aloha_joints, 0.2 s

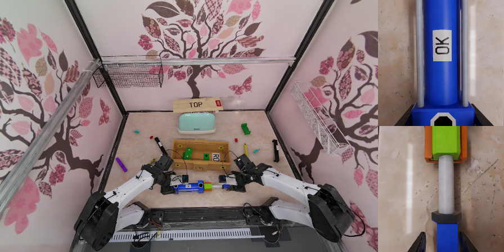R joints 31 67 28 -36 -25 -56, 142 -140 36, -1 48 -88, 100 1 -1, 37. L joints -31 67 32 -42 21 55, 144 148 45, 0 -42 -91, -100 -1 1, 54. Camera -128 71 888, 64 -1 -77, -2 -100 -1
[-0.542, 1.178, 0.561, -0.726, 0.371, 0.967, 0.59, 0.540, 1.176, 0.494, -0.627, -0.431, -0.984, 0.40]

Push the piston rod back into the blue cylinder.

[-0.542, 1.178, 0.561, -0.726, 0.371, 0.967, 0.47, 0.560, 1.194, 0.491, -0.592, -0.400, -0.956, 0.39]
